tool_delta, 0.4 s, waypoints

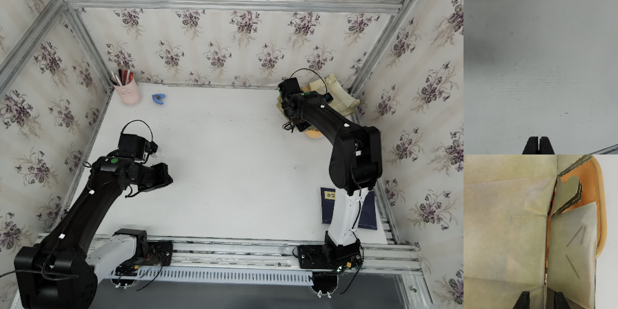R 287 716 586, 49 76 43, 45 21 -87, 17. L -198 721 330, 41 87 27, 89 -45 8, 0. Camera 832, 1 86 51, 100 -1 0

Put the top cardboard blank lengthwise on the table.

R500500500500500500493 L500500500500500500500
